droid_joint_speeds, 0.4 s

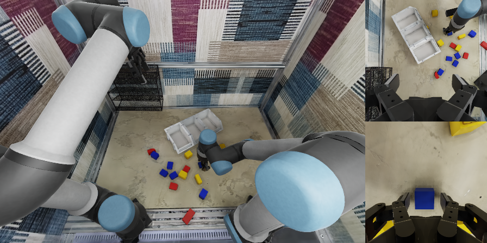R joints -213 -86 144 -148 -90 96, 268 -58 29, 0 0 -100, -97 -26 0, 51. L joints -155 -96 75 -75 -105 67, 440 199 520, 0 -28 -96, -100 0 0, 85. Camera -106 57 884, 63 -1 -77, -2 -100 -1

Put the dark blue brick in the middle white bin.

[0.01, -0.03, -0.02, 0.05, -0.01, -0.01, 0.91, 0.00, 0.00, 0.00, 0.00, 0.00, 0.00, 0.00]
